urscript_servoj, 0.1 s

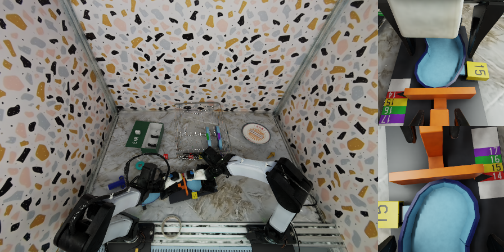R joints 45 104 60 -28 -25 -50, 212 6 39, -9 50 -86, 99 17 -1, 90. L joints -20 72 13 12 44 36, 189 108 58, 21 -83 -52, -97 -26 1, 29. Camera -110 67 870, 64 -1 -77, 1 -100 2
servoj([0.7818, 1.8153, 1.0460, -0.4891, -0.4426, -0.8699]) # right
rq_move(8) # right
servoj([-0.3548, 1.2606, 0.2284, 0.2017, 0.7753, 0.6313]) # left
rq_move(174) # left

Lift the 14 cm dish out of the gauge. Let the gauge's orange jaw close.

servoj([0.7907, 1.8158, 1.0241, -0.4733, -0.4258, -0.8680]) # right
rq_move(9) # right
rq_move(172) # left
